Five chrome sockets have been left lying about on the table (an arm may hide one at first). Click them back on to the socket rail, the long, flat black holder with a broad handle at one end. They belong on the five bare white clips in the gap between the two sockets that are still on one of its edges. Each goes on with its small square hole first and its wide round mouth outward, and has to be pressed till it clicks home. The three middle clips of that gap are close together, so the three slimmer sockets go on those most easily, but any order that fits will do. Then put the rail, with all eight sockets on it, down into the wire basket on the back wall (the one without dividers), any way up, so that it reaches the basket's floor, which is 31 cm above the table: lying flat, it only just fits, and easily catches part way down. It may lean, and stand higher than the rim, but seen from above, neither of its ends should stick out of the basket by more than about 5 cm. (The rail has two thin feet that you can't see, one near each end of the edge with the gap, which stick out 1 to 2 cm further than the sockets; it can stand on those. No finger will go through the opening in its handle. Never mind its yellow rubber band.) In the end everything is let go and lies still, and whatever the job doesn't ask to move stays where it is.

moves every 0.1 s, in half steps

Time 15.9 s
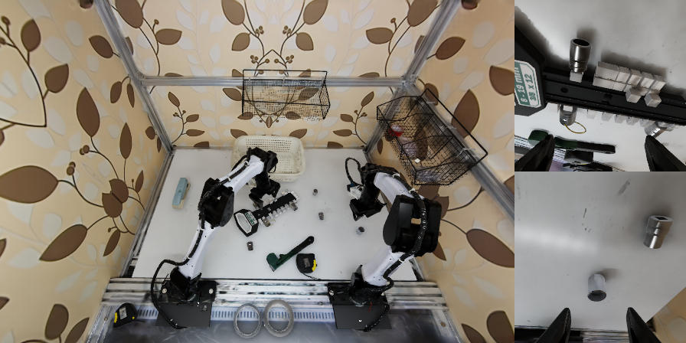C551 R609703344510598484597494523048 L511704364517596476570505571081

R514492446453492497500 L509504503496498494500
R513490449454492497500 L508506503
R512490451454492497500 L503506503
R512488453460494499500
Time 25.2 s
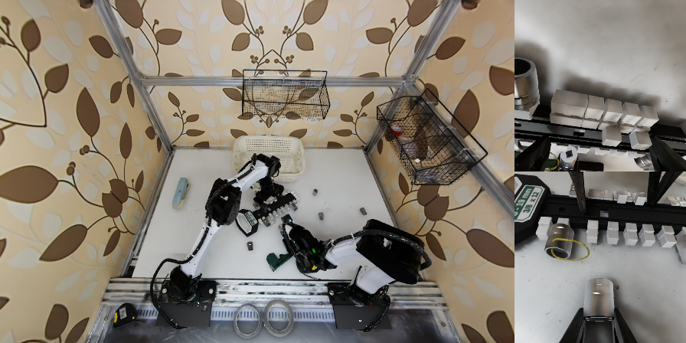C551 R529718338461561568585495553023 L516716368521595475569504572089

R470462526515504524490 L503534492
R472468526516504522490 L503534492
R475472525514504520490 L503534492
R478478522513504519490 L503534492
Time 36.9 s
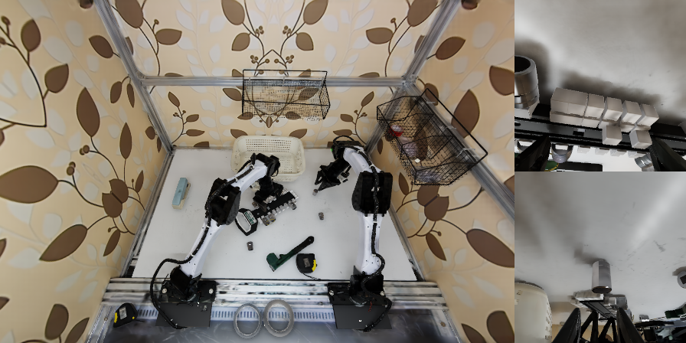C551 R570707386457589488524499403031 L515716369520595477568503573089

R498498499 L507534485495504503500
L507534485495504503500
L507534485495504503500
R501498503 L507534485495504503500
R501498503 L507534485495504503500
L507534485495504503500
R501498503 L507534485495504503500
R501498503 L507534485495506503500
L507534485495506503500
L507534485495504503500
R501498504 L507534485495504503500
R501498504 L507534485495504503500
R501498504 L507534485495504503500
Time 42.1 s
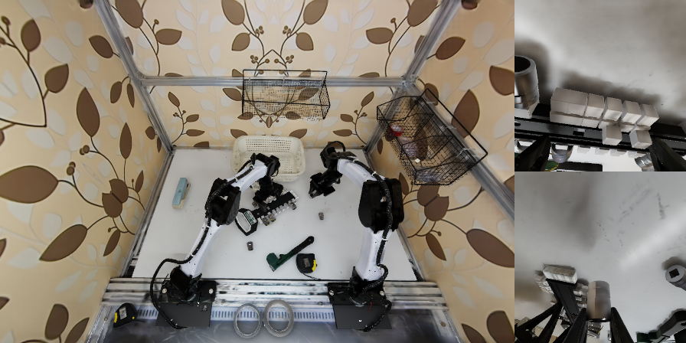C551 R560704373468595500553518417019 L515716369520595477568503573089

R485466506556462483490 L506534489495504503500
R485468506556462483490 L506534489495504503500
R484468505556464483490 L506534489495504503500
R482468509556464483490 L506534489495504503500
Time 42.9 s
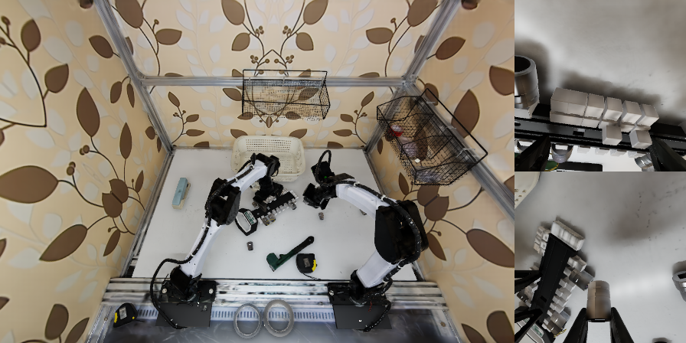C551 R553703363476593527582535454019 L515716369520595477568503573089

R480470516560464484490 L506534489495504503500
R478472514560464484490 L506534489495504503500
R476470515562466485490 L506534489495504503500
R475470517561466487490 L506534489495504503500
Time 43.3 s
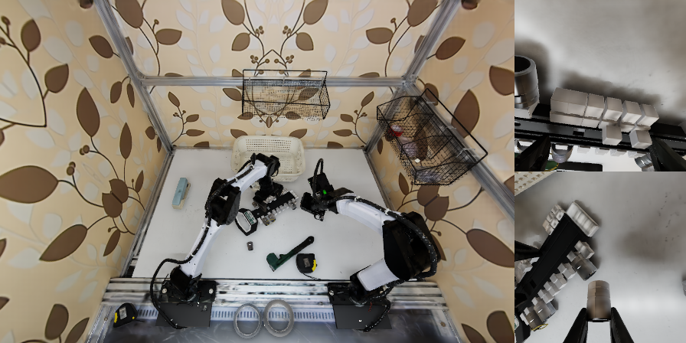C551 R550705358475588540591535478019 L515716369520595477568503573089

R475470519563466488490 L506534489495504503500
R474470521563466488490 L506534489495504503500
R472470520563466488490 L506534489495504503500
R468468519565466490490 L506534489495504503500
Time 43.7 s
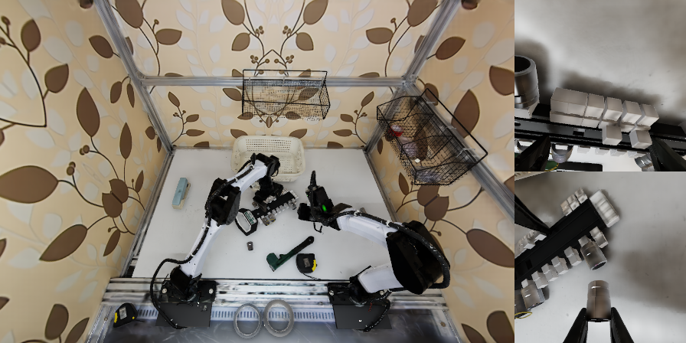C551 R547708353472582551595531502019 L515716369520595477568503573089

R468466519565466490490 L506534489495504503500
R466464518566466491490 L506534489495504503500
R464460520566466493490 L506534489495504503500
R464458520566466493490 L506534489495504503500
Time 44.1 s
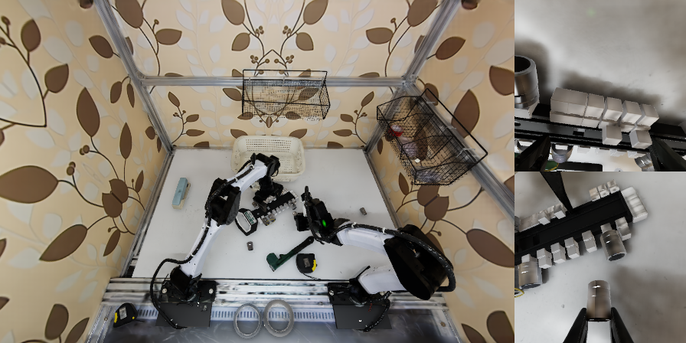C551 R543712349467573559594521527019 L515716369520595477568503573089

R462454519567468495490 L506534489495504503500
R461454516567468495490 L506534489495504503500
R461456514566468497490 L506534489495504503500
R461472521553478499490 L506534489495504503500
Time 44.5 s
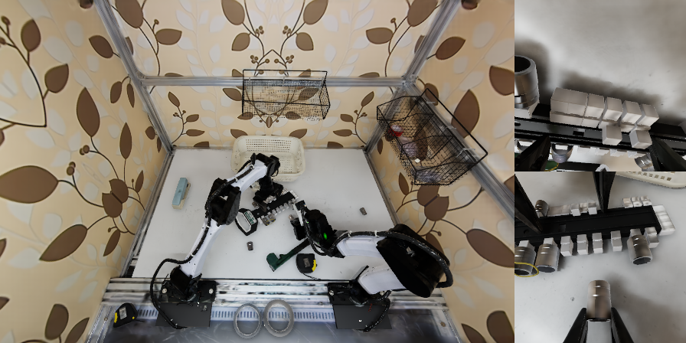C551 R539714346458563566588508547019 L515716369520595477568503573089

R461480527541488503490 L506534489495504503500
R462478532534496507490 L506534489495504503500
R468474532528502511490 L506534489495504503500
R477468530525504513490 L506534489495504503500
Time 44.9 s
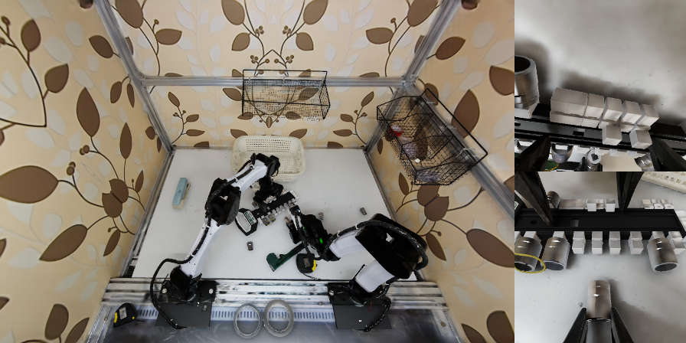C551 R535718346456559567585503553019 L515716369520595477568503573089

R483470530521506511490 L506534489495504503500
R488474530520506511490 L506534489495504503500
R489480528518504510490 L506534489495504503500
R489482528518504510490 L506534489495504503500
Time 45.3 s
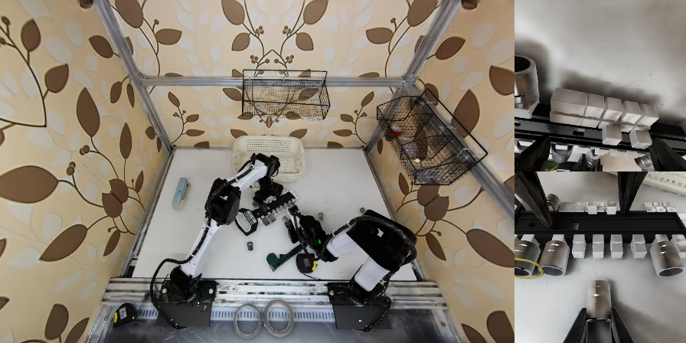C551 R533719348455556569585503552019 L515716369520595477568503573089

R489484526516504508490 L506534489495504503500
R490486524513504506490 L506534489495504503500
R493486521511504506490 L506534489495504503500
R496486518509504503490 L506534489495504503500
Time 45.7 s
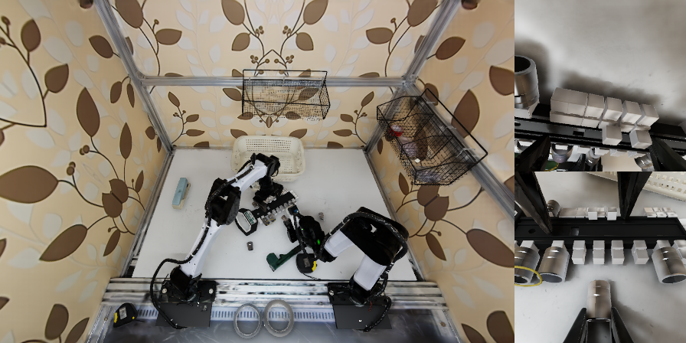C551 R532719349454554571585503552019 L515716369520595477568503573089

R497486516509504503490 L506534489495504503500
R497486516509504503490 L506534489495504503500
R497486516509504503490 L506534489495504503500
R497486514508504503490 L506534489495504503500
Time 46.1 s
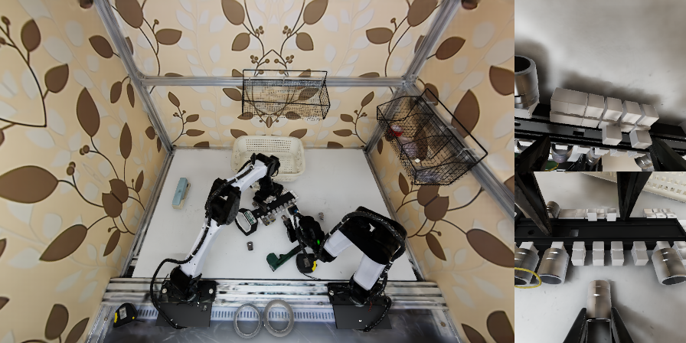C551 R532719350455553572585503552019 L515716369520595477568503573089

R498486512508502503490 L506534489495504503500
R498486512506502502490 L506534489495504503500
R497486509506502502490 L506534489495504503500
R497486509505500504490 L506534489495504503500
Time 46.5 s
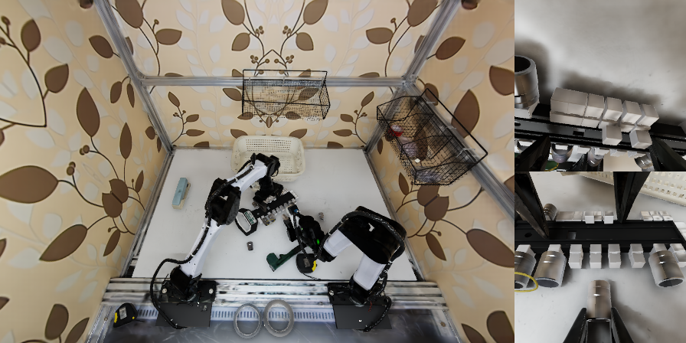C551 R533719351456552573586502551019 L515716369520595477568503573089

R496490505 L506534489495504503500
R497492503 L506534489495504503500
R497494501 L506534489495504503500
L506534489495504503500
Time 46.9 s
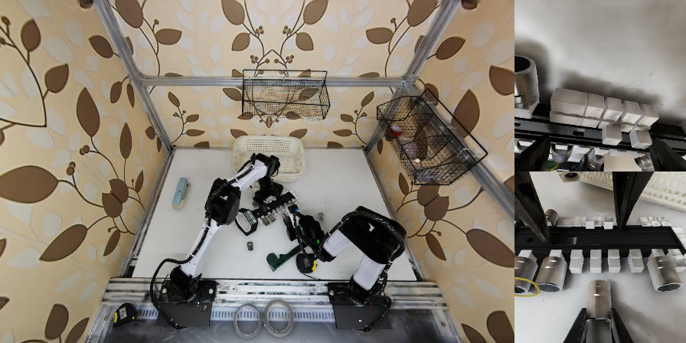C551 R532718351455551574586502551019 L515716369520595477568503573089

L506534489495504503500
L506534489495504503500
R493500502 L506534489495504503500
R491502508 L506534489495504503500
R489502513 L506534489495504503500
R489504513 L506534489495504503500
R490506516 L506534489495504503500
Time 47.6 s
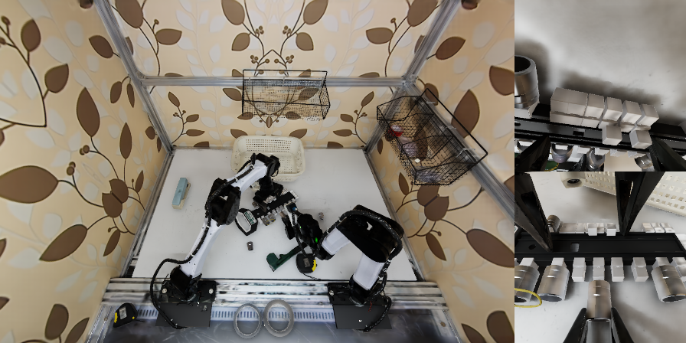C551 R530717353454550573585503552019 L515716369520595477568503573089

R490506516 L506534489495504503500
R491504520 L506534489495504503500
R492500518 L506534489495504503500
R490496518 L506534489495504503500
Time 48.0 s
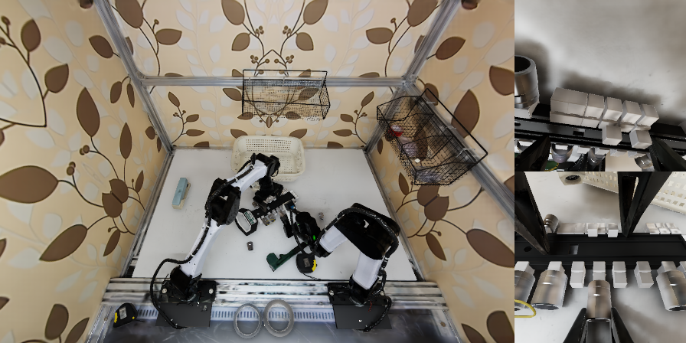C551 R529718355454551573585503552019 L515716369520595477568503573089

R490494518 L506534489495504503500
R489494520 L506534489495504503500
R490494518 L506534489495504503500
R490492516 L506534489495504503500
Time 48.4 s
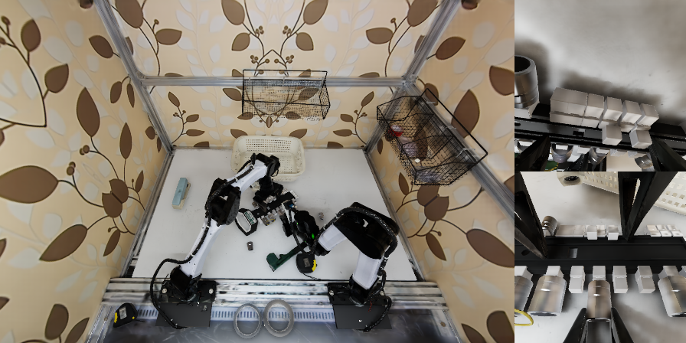C551 R528718356455552573586503552019 L515716369521595476568503573089

R493494515 L506534489495504503500
R494494511 L506534489495504503500
R497492509 L504534489495504503500
R497492509 L506534489495504503500
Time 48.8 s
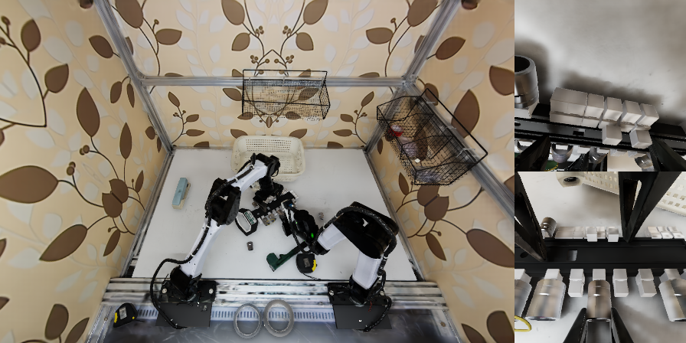C551 R528719356455552572585503552019 L516716369521595476569503573089

R497492509 L506534489495504503500
R495492509 L506534489495504503500
R496492507 L504534489495504503500
R496492507 L504534489495504503500
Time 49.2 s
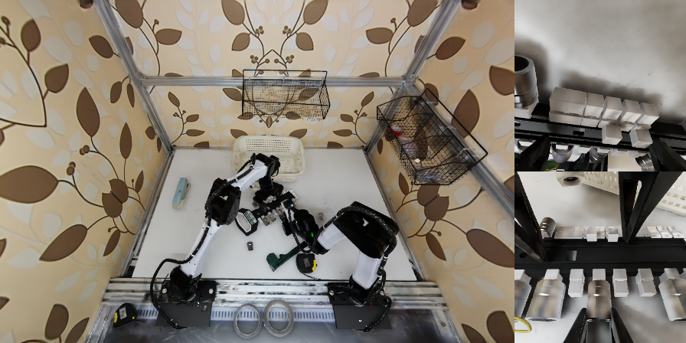C551 R528719357455552572585502552019 L516716369521595477569503573089

R494494506 L504534489495504503500
R494492504 L504534489495504503500
R494492504 L504534489495504503500
R496494505 L504534489495504503500
R496494505 L504534489495504503500
R494494504 L504534489495504503500
R494492504 L504534489495504503500
R496492505 L504534489495504503500
R497496503504500501514 L504534489495504503500
R500498500504500501512 L504534489495504503500
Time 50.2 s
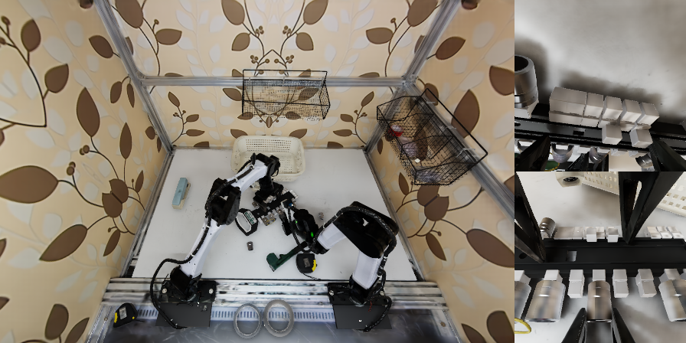C551 R527717358454550573585503552025 L516716369521595477569503573089

R505496491504500501510 L504534489495504503500
R522514467 L504534489495504503500
R534506455492500491500 L504534489495504503500
R542484451491502490500 L504534489495504503500
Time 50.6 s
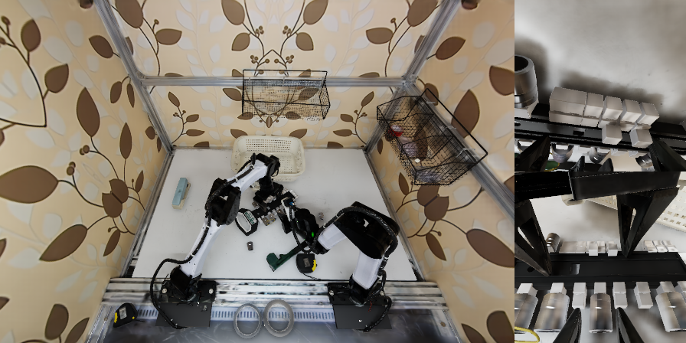C551 R527713358452546575585503552030 L516716369521595477569503573089

R558470479488510492500 L504534489495504503500
R573482503483518488500 L504534489495504503500
R578522507474520483500 L504534489495504503500
R578540512468520481500 L504534489495504503500
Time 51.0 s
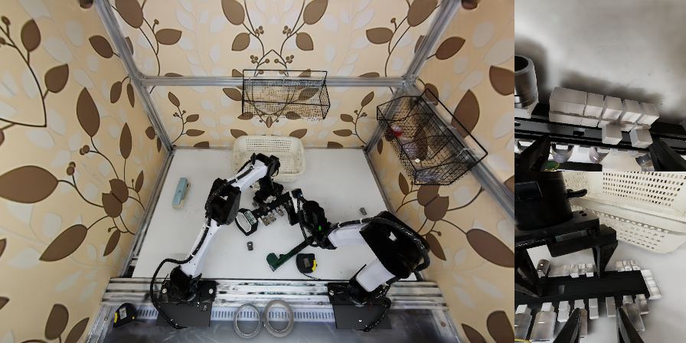C551 R534702363458544580589504545030 L516716369521595477569503573089

R578540513468520483500 L504534489495504503500
R580532520469522485500 L504534489495504503500
R564530509474518489500 L504534489495504503500
R563530502473518491500 L504534489495504503500
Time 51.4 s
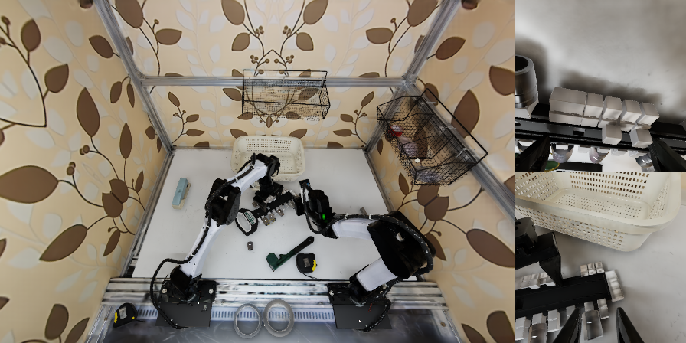C551 R545701371470550581594503533030 L516716369521595477569503573089

R571530503472522490500 L504534489495504503500
R570526505472524490500 L504534489495504503500
R582526488471532492500 L504534489495504503500
R587538462469536492500 L504534489495504503500
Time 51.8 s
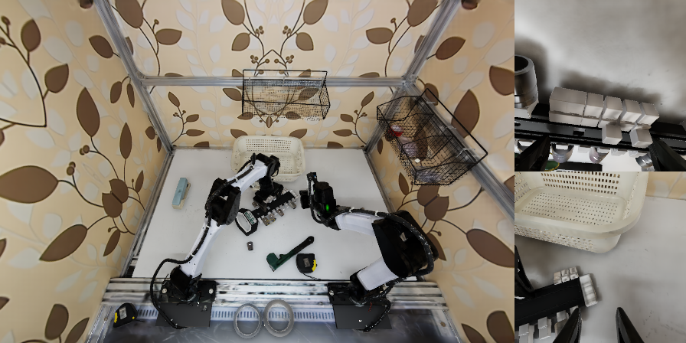C551 R554700376480555581598504521030 L516716369521595477569503573089

R588552426467538491500 L504534489495504503500
R582560405468538489500 L504534489495504503500
R576570393468536489500 L504534489495504503500
R560568408472528490500 L504534489495504503500
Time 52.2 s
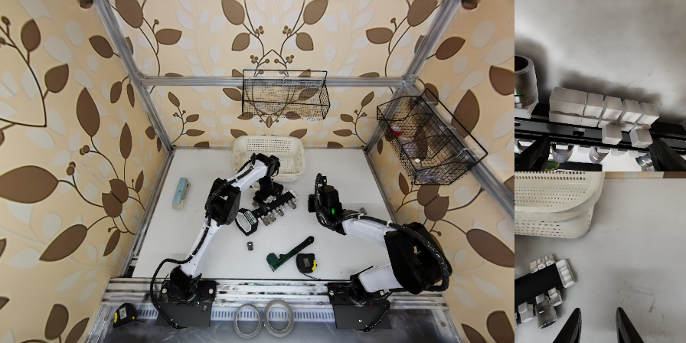C551 R562701370492560579600505506030 L516716369521595477569503573089

R551564416474524489500 L504534489495504503500
R544558420476520490500 L504534489495504503500
R542556419478518490500 L504534489495504503500
R541554423478518490500 L504534489495504503500
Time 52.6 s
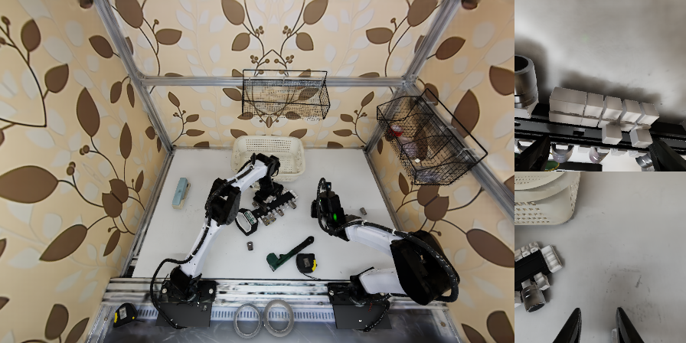C551 R567704363499564577600505496030 L516716369521595477569503573089

R539554429478516490500 L504534489495504503500
R535552434480512489500 L504534489495504503500
R534550436480512489500 L504534489495504503500
R532550437480510489500 L504534489495504503500
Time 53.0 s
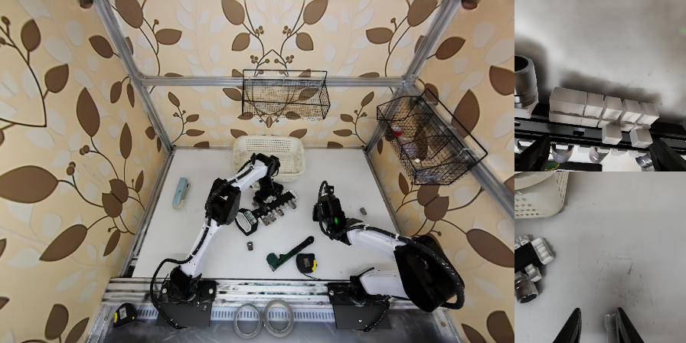C551 R569705359503565576600505492030 L516716369521595477569503573089

R531548439480510489500 L504534489495504503500
R533548439480510489500 L504534489495504503500
R530546443480508489500 L504534489495504503500
R528544448482506490500 L504534489495504503500
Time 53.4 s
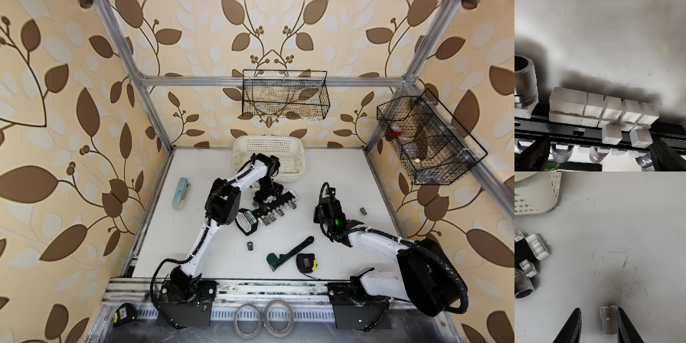C551 R570706357505566575599505489030 L516716369521595477569503573089

R525544451482506490500 L504534489495504503500
R524544453483504488500 L504534489495504503500
R524544455483504488500 L504534489495504503500
R522542455485504489500 L504534489495504503500
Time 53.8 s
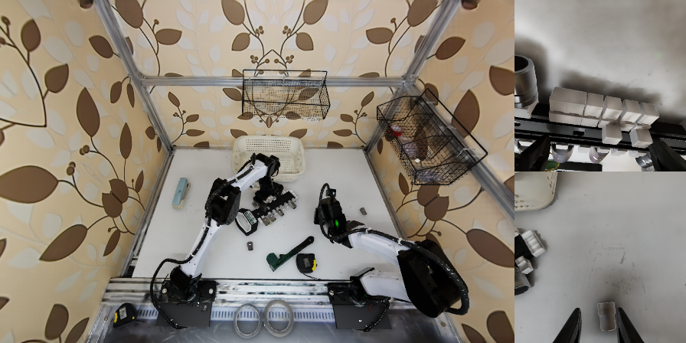C551 R571707355506568573599503488030 L516716369521595477569503573089

R519536462486504491500 L504534489495504503500
R514522477491502495500 L504534489495504503500
R508508490 L504534489495504503500
R503502497 L504534489495504503500
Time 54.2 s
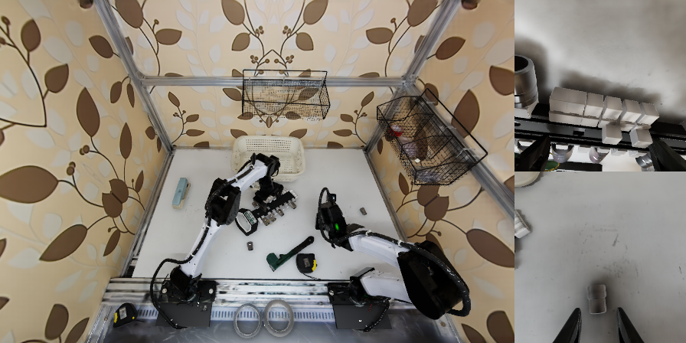C551 R573711351509571570599500487030 L516716369521595477569503573089

L504534489495504503500
L504534489495504503500
L504534489495504503500
L504534489495504503500
R498514499500490500515 L504534489495504503500
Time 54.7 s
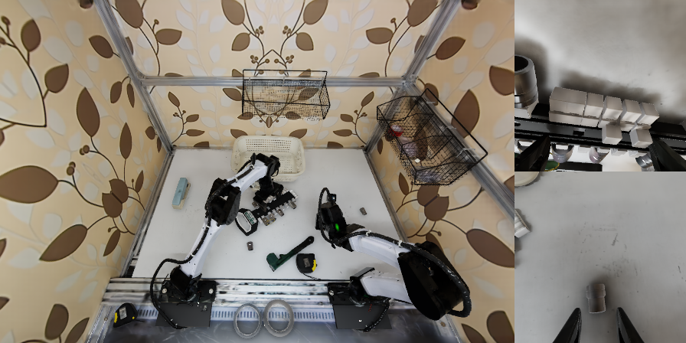C551 R573711351509571570599500487030 L516716369521595477569503573089

R497526497500482500515 L504534489495504503500
R492532497500476500509 L504534489495504503500
R485520506501478503500 L504534489495504503500
R479512512505482504500 L504534489495504503500
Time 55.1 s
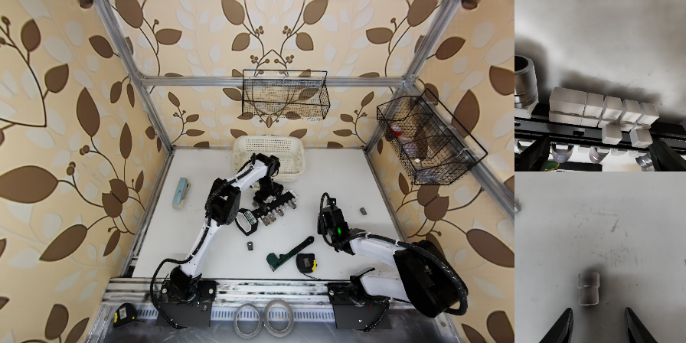C551 R574716349506573568600498493044 L516716369521595477569503573089

R480510514507486504500 L504534489495504503500
R484514511505490504500 L504534489495504503500
R486516510503492503500 L504534489495504503500
R487512513504492506500 L504534489495504503500
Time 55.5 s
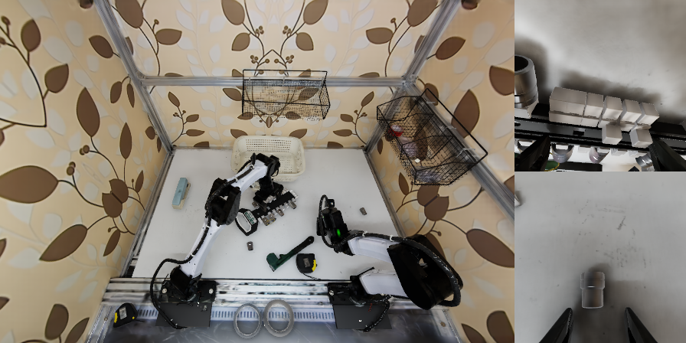C551 R574718349505573569600497496044 L516716369521595477569503573089

R487510513504492506500 L504534489495504503500
R488506511504494506500 L504534489495504503500
R486500510503494503500 L504534489495504503500
R487498508503494503500 L504534489495504503500
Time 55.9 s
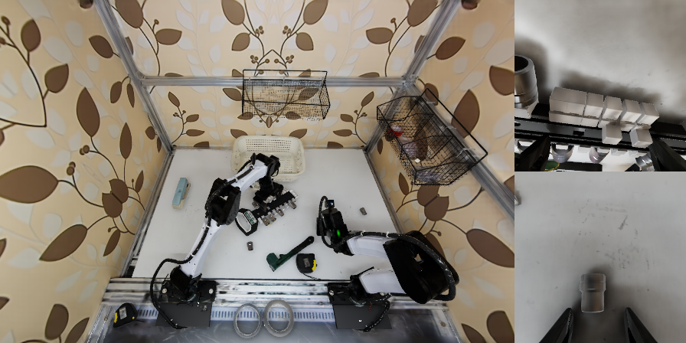C551 R574720349504572569600498496044 L516716369521595477569503573089

R489500507503494503500 L504534489495504503500
R489500507501494503500 L504534489495504503500
R489500507501494503500 L504534489495504503500
R490500505 L504534489495504503500
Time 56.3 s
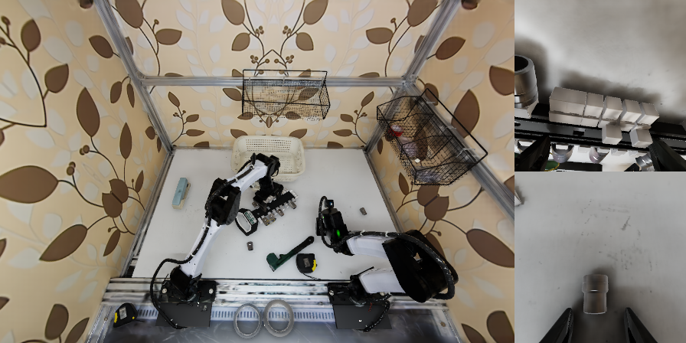C551 R573720350503572570600499497044 L516716369521595477569503573089

R492498504 L504534489495504503500
R494498504 L504534489495504503500
R497498503 L504534489495504503500
L504534489495504503500
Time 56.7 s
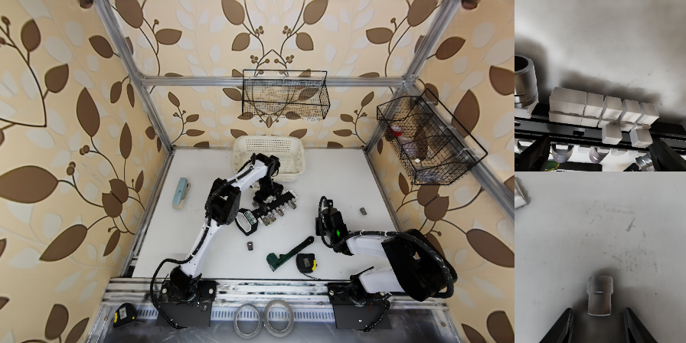C551 R572720350501572570600500499044 L516716369521595477569503573089

L504534489495504503500
L504534489495504503500
R501498503502502501465 L504534489495504503500
R501498503502502501465 L504534489495504503500
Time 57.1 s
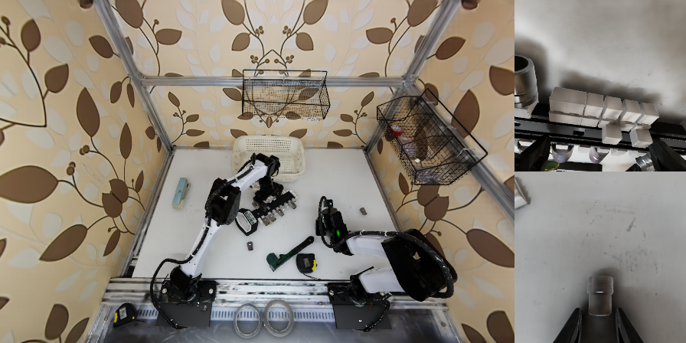C551 R572720350501572570600500499025 L516716369521595477569503573089

R499498502500502500481 L504534489495504503500
R501498503500502500491 L504534489495504503500
R501498503500502500490 L504534489495504503500
R502498501500502500490 L504534489495504503500
